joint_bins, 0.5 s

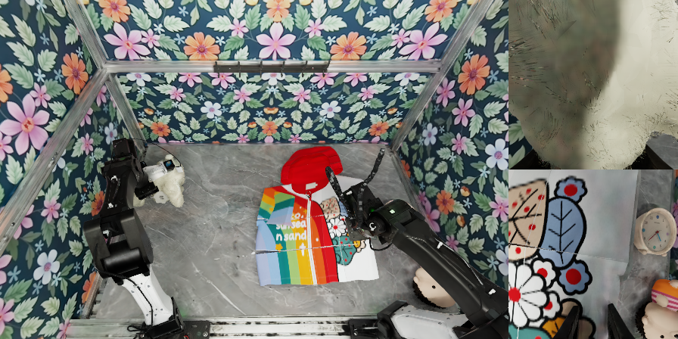R joints 28 71 64 -68 23 19, 249 -249 174, 39 -24 -89, 4 -96 27, 28. L joints 19 109 92 -47 4 78, 440 445 134, 43 8 -90, -77 -49 -41, 66. Camera -94 77 902, 61 -1 -79, -1 -100 0

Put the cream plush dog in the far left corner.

127 129 162 97 141 119 0 125 179 194 115 138 152 69
